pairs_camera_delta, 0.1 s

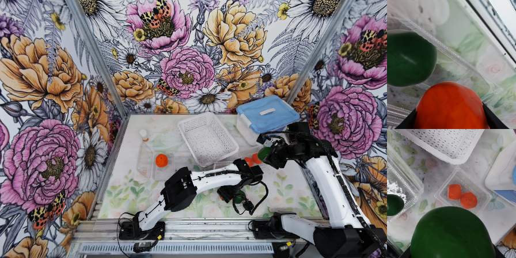R 336 120 741, -25 24 94, 59 -73 34, 62. L 160 310 790, -10 62 78, -74 47 -48, 64. Camera 891, 0 -64 -77

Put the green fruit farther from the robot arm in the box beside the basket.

R: position x=-25 y=-16 z=-3 rotation rx=-5.9 ry=-1.2 rz=+3.5 grip=-5 | L: position x=+2 y=+7 z=+23 rotation rx=+1.5 ry=+1.5 rz=-1.2 grip=-4
